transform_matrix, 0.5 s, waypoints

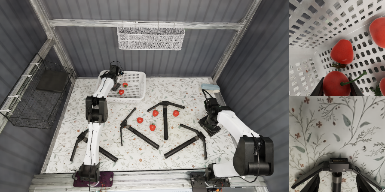R 253 -330 85, 7 -15 -99, -88 -48 1, 58. L 617 285 52, 49 21 -85, -41 -80 -43, 36. Camera -122 60 912, 60 -2 -80, 0 -100 2
right matrix: 0.479 -0.875 0.067 0.253 -0.862 -0.484 -0.150 -0.330 0.163 0.014 -0.986 0.085; gripper: 0.058
left matrix: 0.769 -0.410 0.490 0.617 -0.560 -0.802 0.207 0.285 0.308 -0.434 -0.847 0.052; gripper: 0.036

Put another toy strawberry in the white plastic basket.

right matrix: 0.479 -0.875 0.069 0.253 -0.862 -0.484 -0.150 -0.330 0.164 0.012 -0.986 0.085
left matrix: 0.774 -0.387 0.502 0.626 -0.547 -0.808 0.220 0.292 0.321 -0.444 -0.836 0.040; gripper: 0.031
